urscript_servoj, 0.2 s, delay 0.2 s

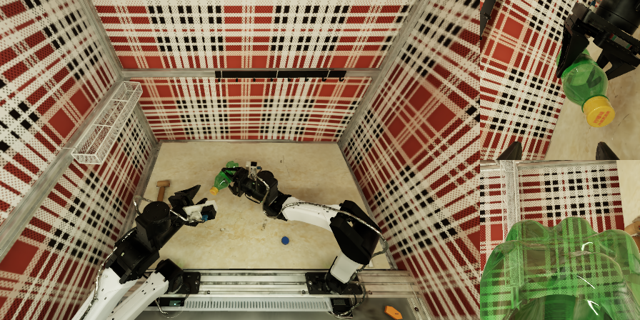R joints 48 100 59 38 -11 93, 334 111 248, 52 85 -5, -8 -1 -100, 56. L joints -33 30 48 -33 -4 59, 207 182 318, 84 -48 -26, -44 -32 -84, 52. Camera -110 53 883, 63 0 -77, 0 -100 0
servoj([0.8403, 1.7532, 1.0333, 0.6655, -0.1837, 1.6248]) # right
rq_move(104) # right
servoj([-0.5809, 0.5243, 0.8391, -0.5776, -0.0748, 1.0289]) # left
rq_move(114) # left

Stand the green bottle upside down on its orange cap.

servoj([0.8434, 1.7693, 1.0456, 0.6747, -0.1565, 0.7986]) # right
rq_move(212) # right
servoj([-0.5870, 0.5354, 0.8336, -0.6124, -0.0796, 1.0204]) # left
rq_move(113) # left
